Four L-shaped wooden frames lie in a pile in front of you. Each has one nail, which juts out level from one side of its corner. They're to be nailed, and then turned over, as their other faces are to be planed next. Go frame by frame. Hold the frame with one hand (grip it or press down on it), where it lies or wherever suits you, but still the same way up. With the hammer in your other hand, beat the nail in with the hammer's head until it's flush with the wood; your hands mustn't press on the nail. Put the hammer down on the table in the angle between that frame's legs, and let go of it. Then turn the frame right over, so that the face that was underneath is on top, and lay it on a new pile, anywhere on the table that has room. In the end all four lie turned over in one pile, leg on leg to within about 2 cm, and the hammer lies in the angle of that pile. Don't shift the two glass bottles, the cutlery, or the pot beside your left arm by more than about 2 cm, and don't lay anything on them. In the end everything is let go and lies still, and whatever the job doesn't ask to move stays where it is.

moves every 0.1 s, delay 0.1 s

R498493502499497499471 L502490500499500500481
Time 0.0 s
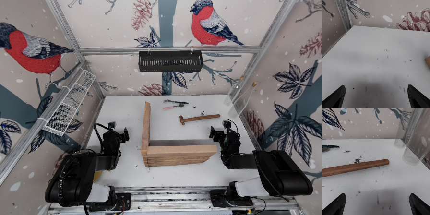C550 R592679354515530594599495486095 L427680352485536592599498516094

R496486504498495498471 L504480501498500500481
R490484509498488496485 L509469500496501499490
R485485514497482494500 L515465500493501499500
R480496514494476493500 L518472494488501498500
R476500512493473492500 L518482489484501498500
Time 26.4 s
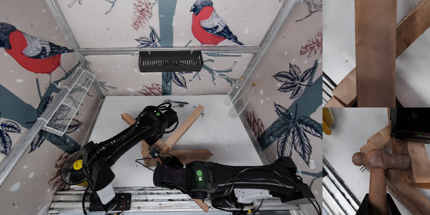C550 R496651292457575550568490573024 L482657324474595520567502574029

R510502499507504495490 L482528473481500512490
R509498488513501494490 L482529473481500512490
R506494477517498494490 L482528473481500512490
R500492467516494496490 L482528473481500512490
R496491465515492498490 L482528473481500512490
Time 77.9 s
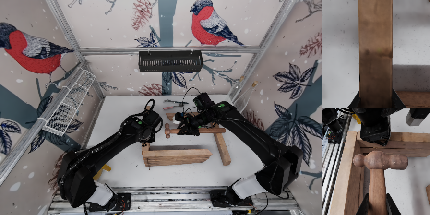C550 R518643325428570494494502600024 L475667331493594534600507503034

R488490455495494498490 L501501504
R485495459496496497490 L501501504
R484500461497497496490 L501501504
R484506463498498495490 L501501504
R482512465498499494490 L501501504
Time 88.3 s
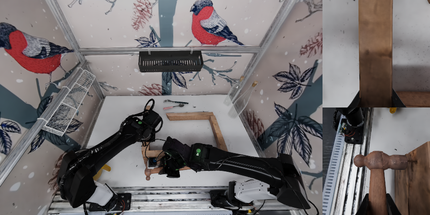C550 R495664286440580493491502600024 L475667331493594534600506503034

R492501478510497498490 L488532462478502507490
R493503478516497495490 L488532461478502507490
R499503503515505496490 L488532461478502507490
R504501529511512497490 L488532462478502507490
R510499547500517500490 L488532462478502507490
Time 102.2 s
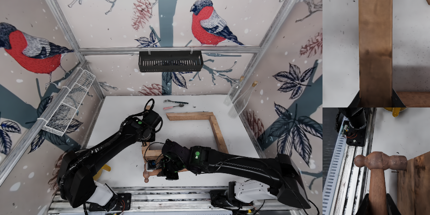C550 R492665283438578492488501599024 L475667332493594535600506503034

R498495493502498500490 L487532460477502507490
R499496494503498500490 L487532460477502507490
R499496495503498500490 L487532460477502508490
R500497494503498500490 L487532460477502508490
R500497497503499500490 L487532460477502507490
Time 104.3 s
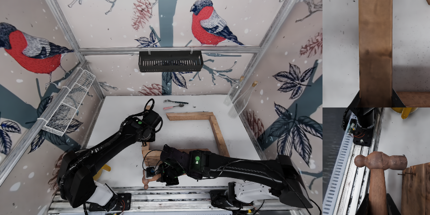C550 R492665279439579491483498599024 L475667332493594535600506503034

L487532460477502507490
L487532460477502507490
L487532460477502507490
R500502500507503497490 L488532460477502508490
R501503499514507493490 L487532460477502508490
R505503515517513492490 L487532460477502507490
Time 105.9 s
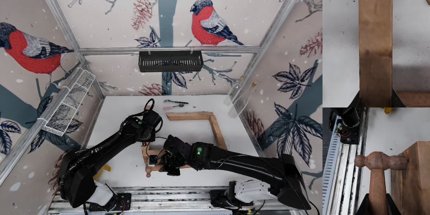C550 R495663289439579496494500600024 L475667332493594535600506503034

R488501463502488501490 L487532460477502507490
R494506472509494496490 L487532460477502508490
R500510488515502493490 L488532460477502508490
R506511517518513492490 L487532460477502507490
R510509540518521493490 L487532460477502507490
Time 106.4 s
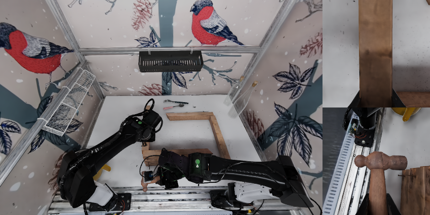C550 R491664276441581498483490598024 L475667332493594535600506503034

R514506552505518496490 L487532460477502507490
R517504555492513500490 L487532460477502508490
R518503555490513501490 L487532460477502508490
R516503545493513501490 L487532460477502507490
R506500528497510502490 L487532460477502507490
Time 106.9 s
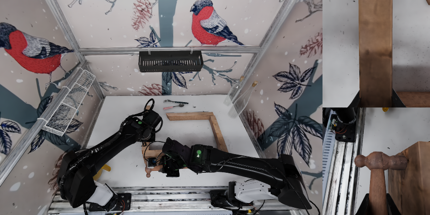C550 R495664289440580499493496600024 L475667332493594535600506503034

R496496515497507505490 L487532460477502508490
R491496501498503505490 L487532460477502508490
R487495487497499505490 L487532460477502507490
R486497475500493503490 L487532460477502508490
R488500464502488501490 L487532460477502508490
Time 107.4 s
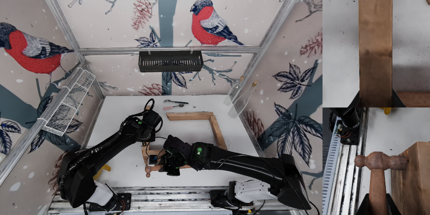C550 R494663287438579495492500600024 L475667332493594535600506503034

R494506472509494497490 L487532460477502507490
R499511487515502493490 L487532460477502508490
R505511516518513492490 L487532460477502508490
R510510540518521493490 L487532460477502508490
R515507553505519496490 L487532460477502507490
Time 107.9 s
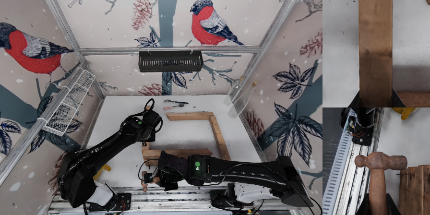C550 R492664279442582504487486598024 L475667332493594535600506503034

R518505556492513500490 L487532460477502507490
R519504554490513501490 L487532460477502508490
R517504544493513501490 L487532460477502508490
R507501528497511502490 L487532460477502508490
R497497515497507504490 L487532460477502507490
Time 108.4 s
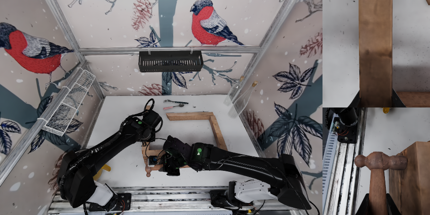C550 R495663290440580497493498600024 L475667332493593535600506503034

R492497501498503504490 L487532460477502508490
R488496488497499505490 L487532460477502508490
R487499475500493503490 L487532460477502508490
R488501463502488501490 L487532460477502508490
R495507471509494496490 L487532460477502507490
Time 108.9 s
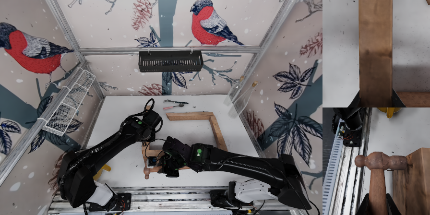C550 R492662283438578493488499599024 L475667332493593535600506503034

R500512487515502493490 L487532460477502508490
R506512517518513492490 L487532460477502508490
R511511540518521492490 L487532460477502508490
R516508552505519495490 L487532460477502508490
R519506555492513499490 L487532460477502508490
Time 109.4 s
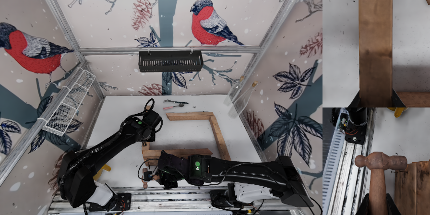C550 R493664283443582509492484598024 L475667332493593535600506503034

R520505554490513501490 L487532460477502507490
R517504545493513501490 L487532460477502508490
R507501528496511502490 L487532460477502508490
R497497515497507504490 L487532460477502507490
R492497501498503504490 L487532460477502508490
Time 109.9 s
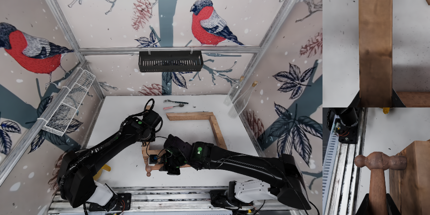C550 R495663290439580497494499600024 L475667332493593535600506503034

R487496488497499505490 L487532460477502508490
R487499475500493503490 L487532460477502508490
R488501464502488501490 L487532460477502508490
R495507471509494496490 L487532460477502508490
R500512487515502492490 L487532460477502508490
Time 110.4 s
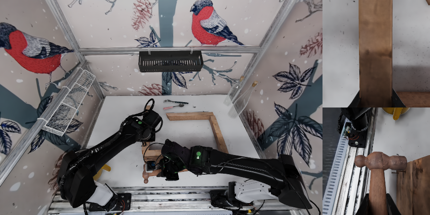C550 R492662280439579492484498599024 L475667332493593535600506503034

R506512516518513492490 L487532460477502507490
R511510540518521492490 L487532460477502508490
R515507553505519496490 L487532460477502508490
R519505556492513500490 L487532460477502508490
R520504554490513501490 L487532460477502508490
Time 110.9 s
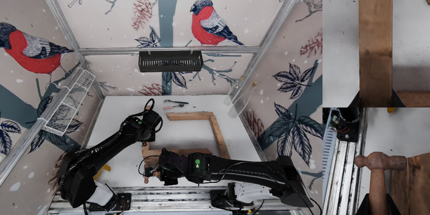C550 R494664289443582510498486599024 L475667332493593535600506503034

R518504544493513501490 L487532460477502508490
R507501528496511502490 L487532460477502508490
R497498514497507504490 L487532459477502508490
R497499515499507503490 L487532460477502508490
R493498504499504503490 L487532460477502508490
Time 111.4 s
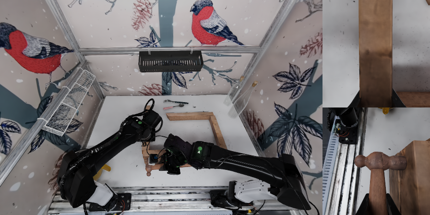C550 R495663290439579497494500600024 L475667332493593535600506503034

R490497495499501504490 L487532460477502507490
R488497489498499504490 L487532460477502507490
R489497491499499504490 L487532459477502508490
R492500489499497502490 L487532459477502508490
R495502489500497501490 L487532460477502508490
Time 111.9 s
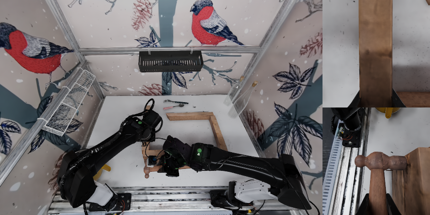C550 R493662287437578496493500600024 L475667332493593535600506503034

R496502488500496500490 L487532460477502508490
R496503489501496500490 L487532459477502508490
R497503491501497500490 L487532459477502507490
R498504492501497500490 L487532460477502508490
R498504493502497499490 L487532460477502508490
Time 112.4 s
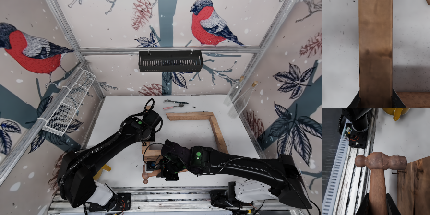C550 R492662282438578492487500599024 L475667332493593535600506503034

R499505493502497499490 L487532460477502507490
R499504496 L487532459477502507490
R500504499 L487532459477502508490
R500504501 L487532459477502508490
R500504502 L487532460477502508490
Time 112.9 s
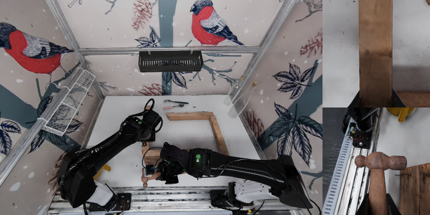C550 R492662280438578492484498599024 L475667332493593535600506503034

R500504501 L487532460477502508490
R500504501 L487532460477502508490
R500504501 L487532460477502507490
R500504501 L487532460477502507490
R500504501 L487532459477502508490
R500504500 L487532459477502508490
R500504500 L487532460477502508490
R500504500 L487532460477502507490
R500504500 L487532460477502507490
R500504500 L487532460477502508490
R500504500 L487532460477502508490
R501504500 L487532460477502508490
R501503500 L487532460477502507490
R501502500 L487532460477502507490
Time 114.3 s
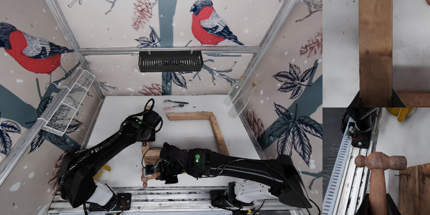C550 R491663281438578492484498599024 L475667332493593535600506503034

L487532460477502507490
L487532459477502508490
L487532460477502508490
R503504500507503496490 L487532460477502507490
R505508499513507493490 L487532460477502507490
R509508514517513492490 L487532459477502508490
R513507531517519492490 L487532459477502508490
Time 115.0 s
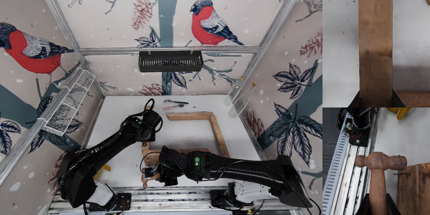C550 R491664279441581500485489598024 L475667332493593535600506503034

R518503548504517496490 L487532459477502507490
R520500553492512500490 L487532459477502507490
R522499552490512501490 L487532460477502508490
R520499542492512501490 L487532459477502508490
R509496528496511502490 L487532459477502508490
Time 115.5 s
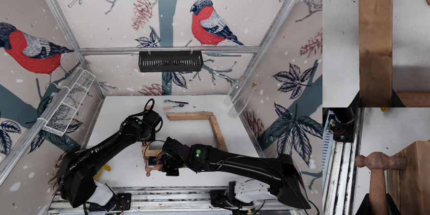C550 R495664290440580499494496600024 L475667332493593535600506503034

R499493514497507504490 L487532459477502508490
R494492500498504503490 L487532459477502508490
R490491487498500504490 L487532459477502508490
R489493473500494503490 L487532459477502508490
R490496463503489501490 L487532459477502508490
